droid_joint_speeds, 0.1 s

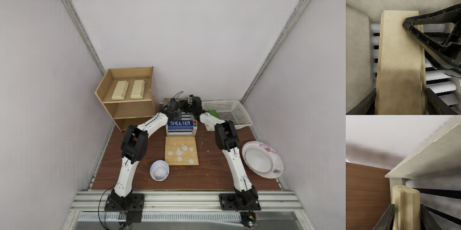R joints 19 148 118 13 -28 63, 634 5 120, 63 73 -27, 7 -40 -91, 31. L joints -31 130 108 -25 -12 -21, 539 34 107, 68 -15 -72, -11 -99 10, 70. Camera -42 39 795, 64 1 -77, 0 -100 -1

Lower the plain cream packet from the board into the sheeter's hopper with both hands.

[0.00, 0.00, 0.01, -0.03, -0.01, 0.00, 0.69, 0.01, 0.01, 0.02, -0.02, 0.00, 0.00, 0.30]
